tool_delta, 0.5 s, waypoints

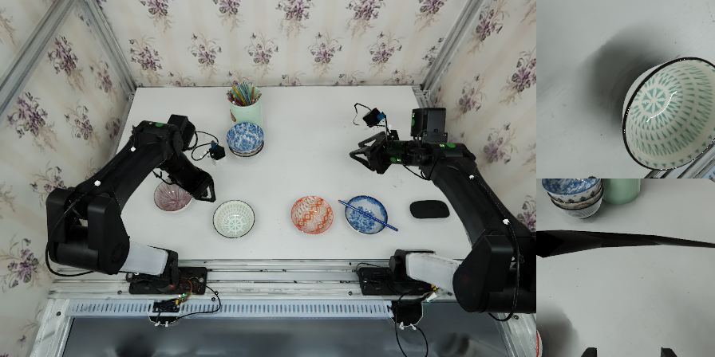R 233 634 476, -61 60 52, 66 2 75, 37. L -170 701 378, 36 93 -9, 73 -33 -60, 28. Camera 818, -1 85 52, 100 1 0

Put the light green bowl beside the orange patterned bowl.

R501494498501502499501 L500500500500500500501
